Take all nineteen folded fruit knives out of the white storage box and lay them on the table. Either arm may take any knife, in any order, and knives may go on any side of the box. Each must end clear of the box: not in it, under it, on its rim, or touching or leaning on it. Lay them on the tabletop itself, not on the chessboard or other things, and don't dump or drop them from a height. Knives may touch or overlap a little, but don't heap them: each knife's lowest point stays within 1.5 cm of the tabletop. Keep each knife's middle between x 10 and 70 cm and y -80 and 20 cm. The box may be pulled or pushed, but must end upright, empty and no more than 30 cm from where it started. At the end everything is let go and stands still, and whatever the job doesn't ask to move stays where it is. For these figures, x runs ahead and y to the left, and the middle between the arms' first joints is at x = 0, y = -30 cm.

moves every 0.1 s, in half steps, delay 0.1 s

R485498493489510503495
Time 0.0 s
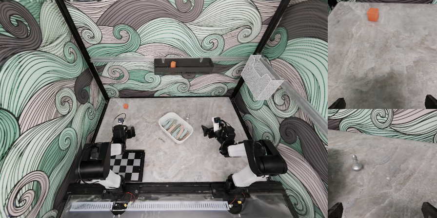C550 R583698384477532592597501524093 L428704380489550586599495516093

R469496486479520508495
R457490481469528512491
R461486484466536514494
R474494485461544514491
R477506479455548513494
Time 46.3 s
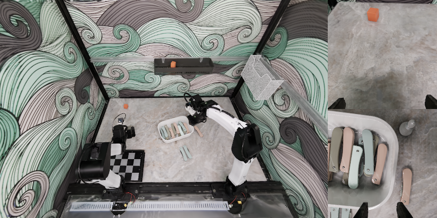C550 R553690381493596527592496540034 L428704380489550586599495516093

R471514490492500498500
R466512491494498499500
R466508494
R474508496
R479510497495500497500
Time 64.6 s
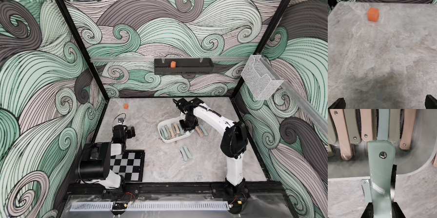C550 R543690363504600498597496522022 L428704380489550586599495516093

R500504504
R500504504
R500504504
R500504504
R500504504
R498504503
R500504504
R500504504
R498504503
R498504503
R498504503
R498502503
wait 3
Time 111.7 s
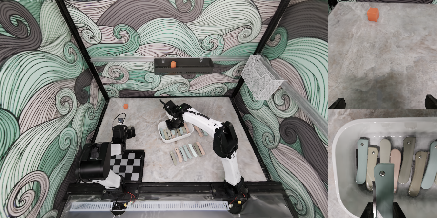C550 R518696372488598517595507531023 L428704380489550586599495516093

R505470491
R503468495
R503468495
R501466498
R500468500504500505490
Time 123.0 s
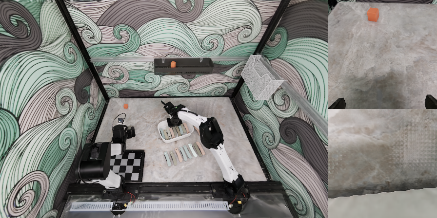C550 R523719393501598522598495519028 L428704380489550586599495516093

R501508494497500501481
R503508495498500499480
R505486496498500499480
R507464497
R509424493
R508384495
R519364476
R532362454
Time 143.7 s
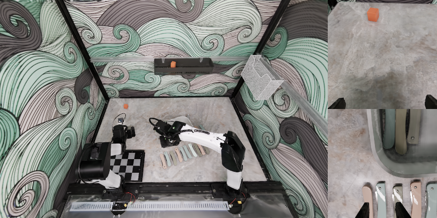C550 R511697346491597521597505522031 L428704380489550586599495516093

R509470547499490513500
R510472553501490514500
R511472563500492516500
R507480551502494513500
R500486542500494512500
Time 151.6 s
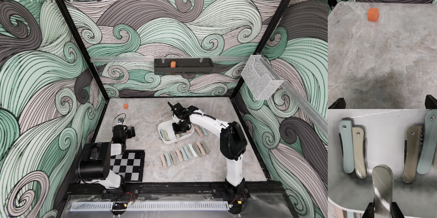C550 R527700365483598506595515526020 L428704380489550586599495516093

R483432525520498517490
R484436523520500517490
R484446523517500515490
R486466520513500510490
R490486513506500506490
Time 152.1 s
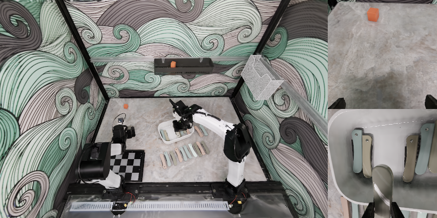C550 R526693367478597513594518527020 L428704380489550586599495516093

R494500506
R497504501
R498504499
R498504499
R498504499
R498504499
R498504499
R498504499
R498504499
hold
R500504500
R501506498
R501506498
R501506498
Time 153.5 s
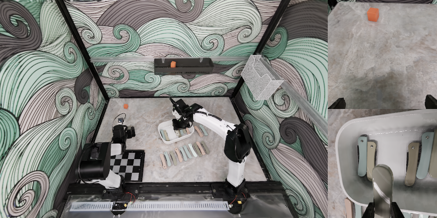C550 R525691369476596515594519528020 L428704380489550586599495516093

R501506498
R473506486500500493490
R448506474500500488490
R445504471501502487490
R438504460501500482490
R443504459501504479490
R439506461503506476490
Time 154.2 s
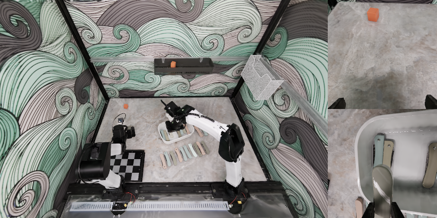C550 R515692365477596514594517530020 L428704380489550586599495516093

R461508467502506478490
R465516465501508475490
R465522465502508473490
R452526464505508473490
R467526466503506476490
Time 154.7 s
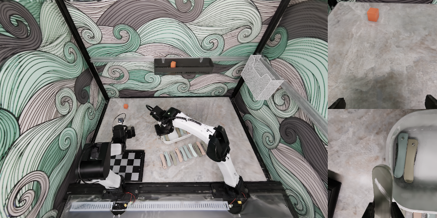C550 R499692360486598516595508530020 L428704380489550586599495516093

R480544467502506478490
R494560475502506478490
R488570481503506479490
R492586490506506483490
R493590489504504489490
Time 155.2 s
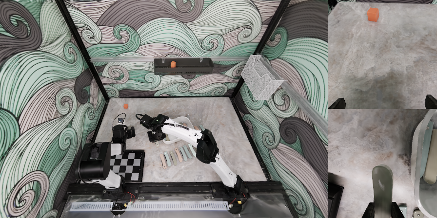C550 R492702354496599515596500529020 L428704380489550586599495516093

R501568494507502492490
R503564502508502495490
R501562505509502496490
R502558504508502495490
R505552503506502494490
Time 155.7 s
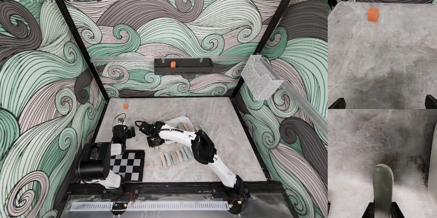C550 R491714353498599516596498529020 L428704380489550586599495516093

R504536500506500494514
R507524500504500493509
R511518497504500493507
R514516497505500491500
R514514497503500490500
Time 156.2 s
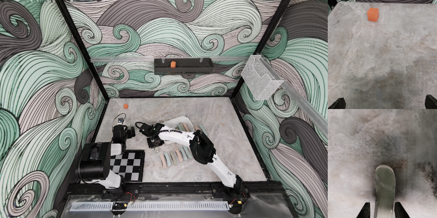C550 R490718353496599517596499528029 L428704380489550586599495516093

R515508495503500490500
R515476495502500492500
R515444495502500492500
R527402505502502492500
R541370513505502491500
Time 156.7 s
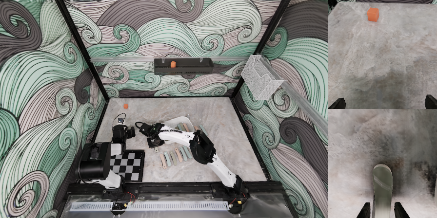C550 R491717353497598517596498528029 L428704380489550586599495516093

R580372527509504485505
R616382537511506478505
R631408546512508477500
R625430547513508478500
R617456538512504477500
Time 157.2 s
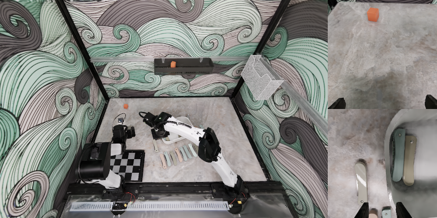C550 R502698360503598521597492524032 L428704380489550586599495516093

R584474520507500481500
R580474522508500484500
R581470528509500485500
R588464532511502486500
R567462529512502491500
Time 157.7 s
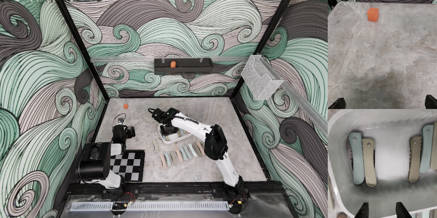C550 R517697366514597522596482521032 L428704380489550586599495516093

R556462524512500491500
R548468517511498493500
R548470517510500492500
R546470516510500492500
R541468518510500495500
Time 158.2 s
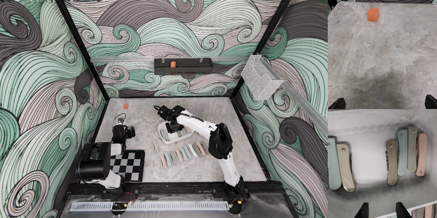C550 R525695370518595525596477519032 L428704380489550586599495516093

R539470512509500493500
R534470509509500493500
R532470510508500495500
R534472509508500495500
R534470509508500495500
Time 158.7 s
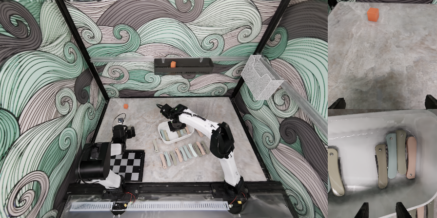C550 R529694372520595526595475517032 L428704380489550586599495516093

R529470506508500495500
R521470503508500495500
R519472500507498497500
R517472499507498497500
R517472499507498497500
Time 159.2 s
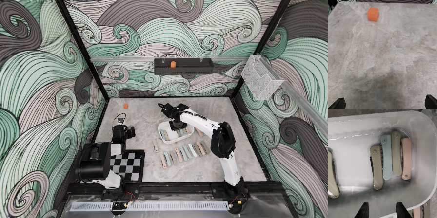C550 R531694373521594526595474517032 L428704380489550586599495516093

R516472500507500497500
R513476501505500499500
R512486500
R507496500
R505504499
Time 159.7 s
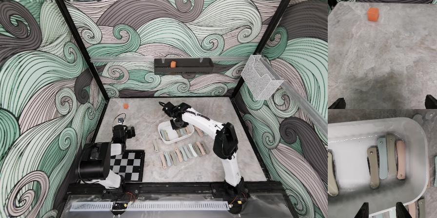C550 R533690373521593530595474517032 L428704380489550586599495516093

R501506498
R500506500
R500504500
R500504500
R498504499
R498504499
R498504499
R498504499
R498504499
R498504499
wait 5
R497526510
R495548520498500499500
R493574531495500497500
R491592539495500497500
R490584536
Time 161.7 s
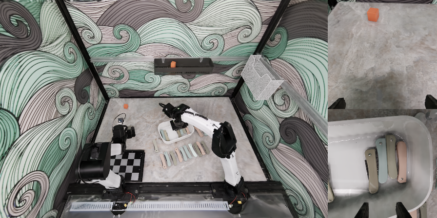C550 R533696375523593528594472517032 L428704380489550586599495516093

R489580531499500502500
R488578528
R488578523
R490578517
R490562513
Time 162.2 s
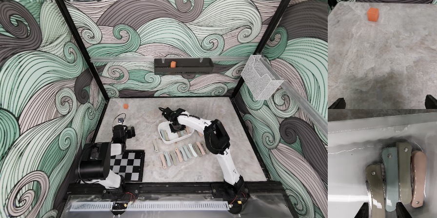C550 R533712380525593526594470517032 L428704380489550586599495516093

R491548511
R492528509
R493522508
R495522504
R496522502
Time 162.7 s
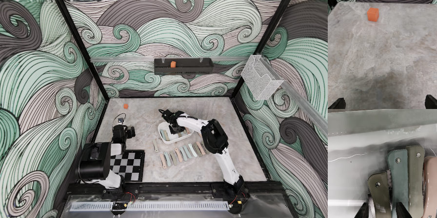C550 R532716381524593528594471516033 L428704380489550586599495516093

R497522501
R497522501
R497522501496500502495
R497522501495500504495
R497522498
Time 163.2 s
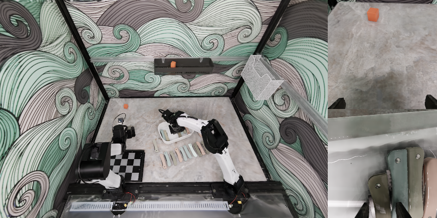C550 R532716381524593528594470516031 L428704380489550586599495516093

R498522499495500504500
R498522499
R499522497
R499522497495502501493
R499522497495502501494
R499522497495502501495
R503520495495502501500
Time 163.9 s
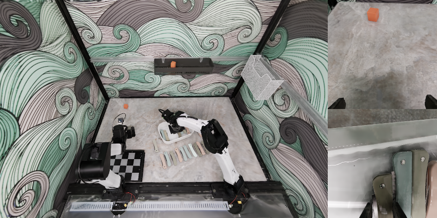C550 R531717382523593529594471517024 L428704380489550586599495516093

R503520495495502501500
R503518495
R503518495496500500494
R503518495496500500494
R503518495497500498495
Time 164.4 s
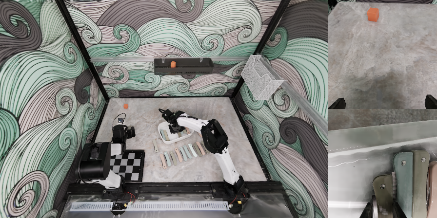C550 R531717382522593529595472517023 L428704380489550586599495516093

R503518495497500498505
R503518495
R503516495496500500490
R503516495
R503516495
R503514495
R503494495
R503472495
R500432493
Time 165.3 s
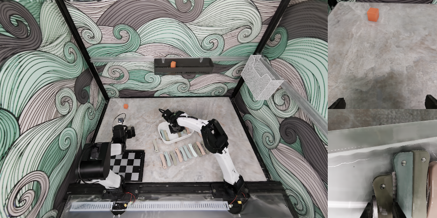C550 R531717382522593528595472517023 L428704380489550586599495516093

R496392495
R504366477
R521360457
R539374435
R543374432
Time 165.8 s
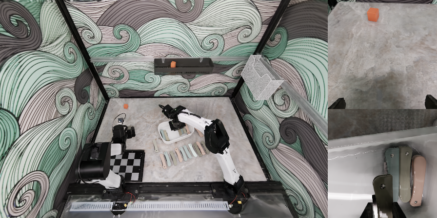C550 R532705380522594525595473517023 L428704380489550586599495516093

R530400450
R514428469
R504452481
R500462484
R499462486
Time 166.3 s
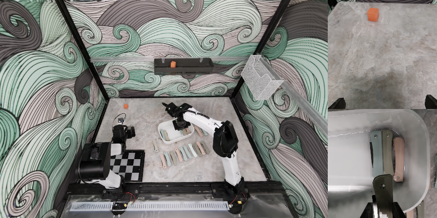C550 R537696374523594524595473517023 L428704380489550586599495516093

R498462487
R499462490506500501490
R500466496506500501490
R502476501
R501488505
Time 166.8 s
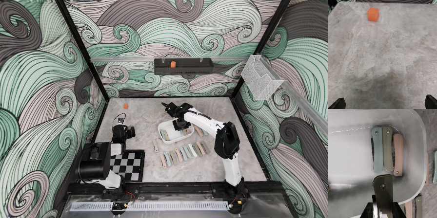C550 R537692372522594525595473517023 L428704380489550586599495516093

R500496507
R498496508
R498496508
R497498505
R498502503
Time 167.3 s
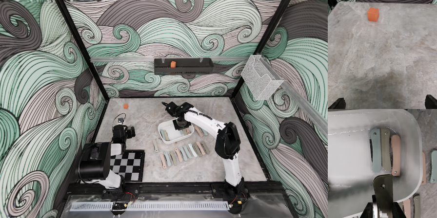C550 R537691372522594526595473516023 L428704380489550586599495516093

R499504502
R499504502
R499504502
R499504502
R499504502
hold
R499504502
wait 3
R527504490498498503490
R556504480498496508490
R560502478495494509490
R569486478498494515490
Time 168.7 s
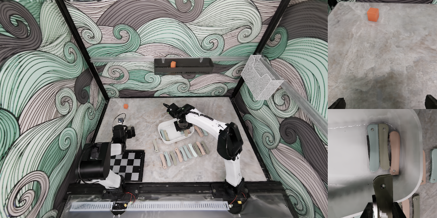C550 R541693370523594525594472518023 L428704380489550586599495516093

R563480484499492521490
R573492472497488521490
R548494478497490517490
R547496479497488517490
R550500479496486519490
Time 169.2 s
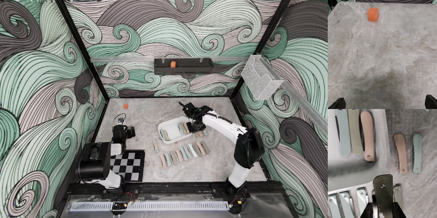C550 R557691366516596524596479518023 L428704380489550586599495516093

R567506466495486520490
R552500475497488517490
R544506477499486518490
R543520479498484520490
R558534470494484522490
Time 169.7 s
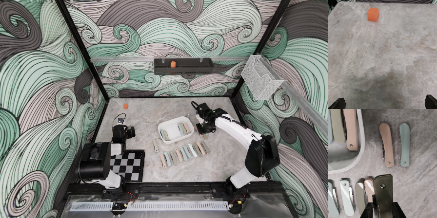C550 R569692363508597523597486522023 L428704380489550586599495516093

R560548473496488519490
R543556479500486516490
R524560484502486513490
R512570491504488512490
R505574499507490511490
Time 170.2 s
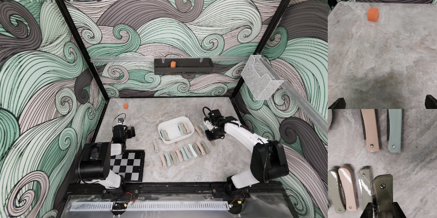C550 R582702357504598518597492525023 L428704380489550586599495516093

R500554504507492511490
R493548508505494510490
R489550510505494510490
R492554502502496508490
R493552496499496509490
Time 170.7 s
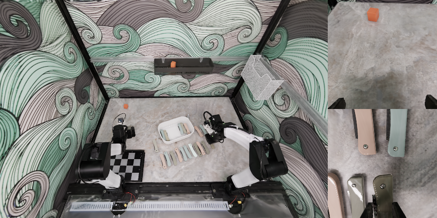C550 R583713357502598521596493527023 L428704380489550586599495516093

R491530499502498508514
R493516500502498508509
R493510496500498507506
R493510491498498508500
R495508490496498507500
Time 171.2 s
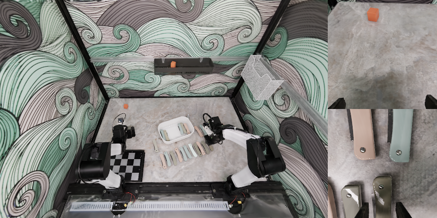C550 R583717358501597522596493527032 L428704380489550586599495516093

R493504489496498507500
R493476489496498507500
R493448489497498505500
R478408494497498505500
R460376501501498505500
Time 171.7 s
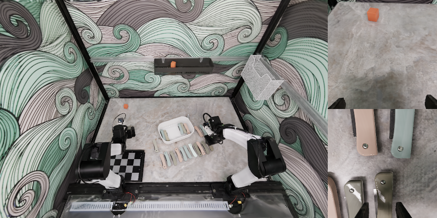C550 R583716357500598520596494528032 L428704380489550586599495516093

R429384502498500508515
R403408491492500509515
R401452482488504509514
R410482483484508507506
R419500487485510505500
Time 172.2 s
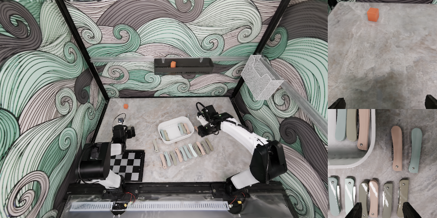C550 R566693362494596526595497531049 L428704380489550586599495516093

R419500495490510505500
R415494502493510508500
R414492507495510509500
R413494508495510509500
R414496507496508507500
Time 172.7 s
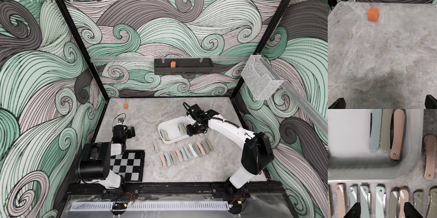C550 R549693363491597522596502529051 L428704380489550586599495516093

R413496506496508507500
R413496506496508507500
R419496507496508507500
R429498506495508504500
R458500500496506502500
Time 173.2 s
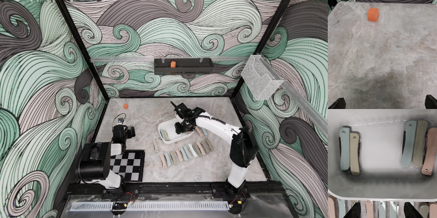C550 R530692366486597522596507528051 L428704380489550586599495516093

R466500498496506502500
R472500497495504501500
R466500503
R465502500
R474506496496502500500
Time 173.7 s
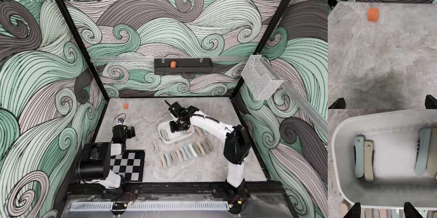C550 R523691367485596521596509526051 L428704380489550586599495516093

R480504495
R481504496
R480502498
R479504497497502501500
R481504496
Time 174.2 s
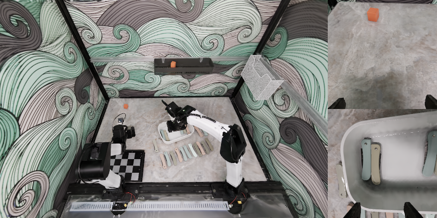C550 R519691367484596521596510525051 L428704380489550586599495516093

R489504496
R493504496
R495504497
R496504495
R496504495
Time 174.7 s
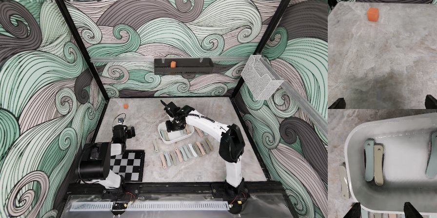C550 R517691367484596521596511525051 L428704380489550586599495516093

R498504496
R499504497
hold
hold
hold
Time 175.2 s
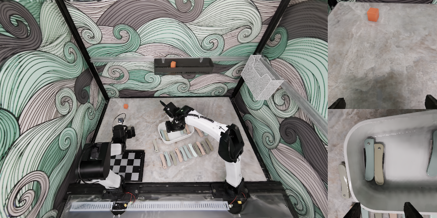C550 R517692367485597520596510524051 L428704380489550586599495516093

hold
R520514510503504488491
R540530519504506477491
R561546530506510464488
R577554535508514456492
R568542531508512463495
R574538533509512461500
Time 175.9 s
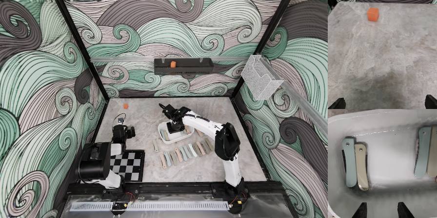C550 R523698369500598522598495521036 L428704380489550586599495516093

R581540537510514460500
R574536533508512463500
R570550531505510473500
R568558527504506481500
R558550521503504488500
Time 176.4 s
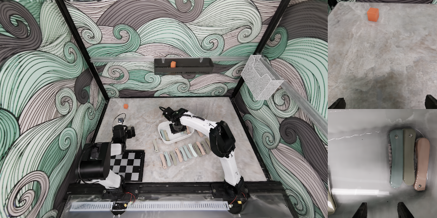C550 R532706374519595525596477516036 L428704380489550586599495516093

R545558518502502492500
R528558519505500496500
R522558513
R520556510
R513536505
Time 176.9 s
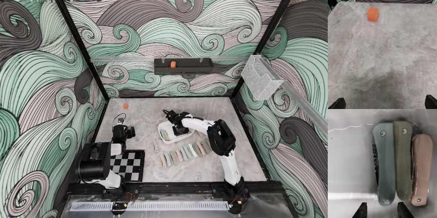C550 R538715375522594524596474514036 L428704380489550586599495516093

R505520503
R508516502
R513516498
R514516499
R516516500
